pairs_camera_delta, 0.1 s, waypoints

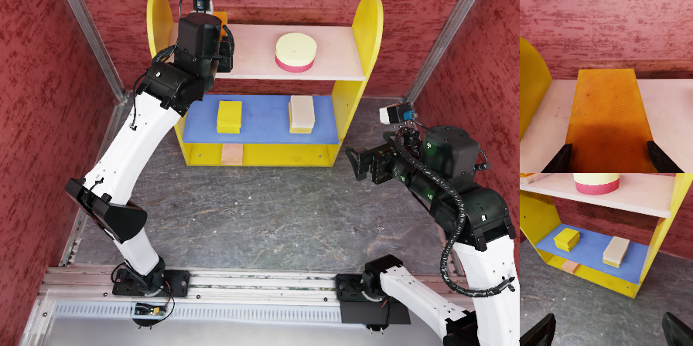R 228 -61 657, -38 -49 79, 91 -33 23, 90. L -112 -295 711, 0 -66 75, 100 1 2, 56. Camera 923, 2 -53 -85

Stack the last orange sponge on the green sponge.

R: position x=+0 y=+0 z=+1 rotation rx=-0.4 ry=-0.1 rz=+0.0 grip=+1 | L: position x=+0 y=+2 z=-1 rotation rx=+0.4 ry=-0.4 rz=-0.3 grip=+35
